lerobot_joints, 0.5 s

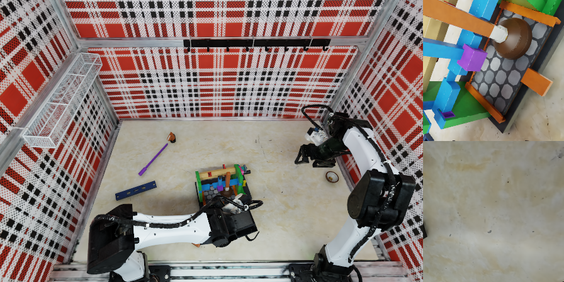R joints -10 104 93 -75 -21 -11, 356 -312 164, 13 33 -93, 3 -94 -33, 78. L joints -74 90 58 -44 -46 -11, 200 38 129, 75 1 -66, -55 -54 -63, 41. Camera -121 64 886, 64 -1 -77, -1 -100 0
{"right_j1.pos": -9.8, "right_j2.pos": 104.1, "right_j3.pos": 92.7, "right_j4.pos": -75.0, "right_j5.pos": -20.8, "right_j6.pos": -10.6, "right_grip.pos": 86, "left_j1.pos": -73.7, "left_j2.pos": 89.7, "left_j3.pos": 58.1, "left_j4.pos": -43.5, "left_j5.pos": -46.1, "left_j6.pos": -11.3, "left_grip.pos": 45}

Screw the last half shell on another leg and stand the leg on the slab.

{"right_j1.pos": -23.2, "right_j2.pos": 113.9, "right_j3.pos": 96.0, "right_j4.pos": -68.2, "right_j5.pos": -4.5, "right_j6.pos": -0.4, "right_grip.pos": 87, "left_j1.pos": -66.7, "left_j2.pos": 80.8, "left_j3.pos": 54.7, "left_j4.pos": -60.2, "left_j5.pos": -14.4, "left_j6.pos": 38.2, "left_grip.pos": 46}
